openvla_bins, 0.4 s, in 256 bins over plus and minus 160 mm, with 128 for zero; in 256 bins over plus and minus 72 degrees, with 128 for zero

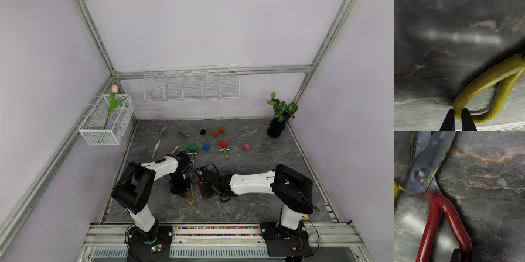R 61 307 870, -25 32 91, 86 -36 36, 12. L -64 338 846, 23 84 49, 97 -24 -3, 8. Camera 880, -4 -66 -75

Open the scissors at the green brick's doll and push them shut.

116 138 121 129 144 146 0 128 128 128 128 128 128 0
